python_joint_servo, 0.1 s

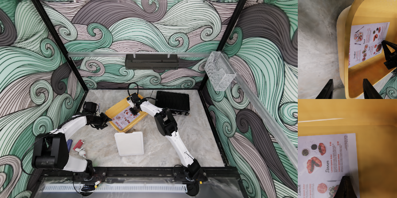R joints 38 147 121 -35 -3 -5, 473 74 19, 36 34 -87, 69 -73 0, 0. L joints 0 84 50 -35 23 -49, 314 238 98, 34 -39 -86, 61 -60 52, 45. Camera -127 -56 888, 64 0 -76, 0 -100 0
right.servo_j([0.659, 2.568, 2.115, -0.614, -0.051, -0.080])
right.gripper.move(0.000)
left.servo_j([-0.001, 1.469, 0.879, -0.602, 0.398, -0.862])
left.gripper.move(0.045)

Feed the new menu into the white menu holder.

right.servo_j([0.665, 2.601, 2.112, -0.596, -0.050, -0.069])
left.servo_j([-0.004, 1.469, 0.904, -0.615, 0.403, -0.848])
left.gripper.move(0.046)
